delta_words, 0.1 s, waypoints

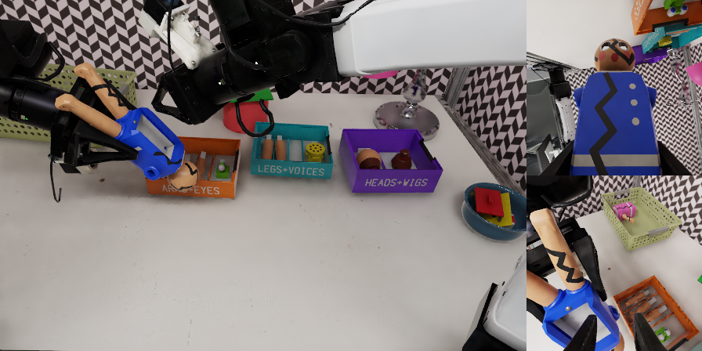R -118 254 454, -73 52 43, 49 -2 87, 33. L -169 300 430, 92 39 5, 3 -18 98, 60. Camera 480, 2 65 76, 100 -3 0

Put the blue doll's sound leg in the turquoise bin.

R left 10 up 30 near 40 tipaway 9 ccw 21 tipleft 7 open 1 L right 8 down 26 near 10 tipnear 8 ccw 1 tipright 2 close 41
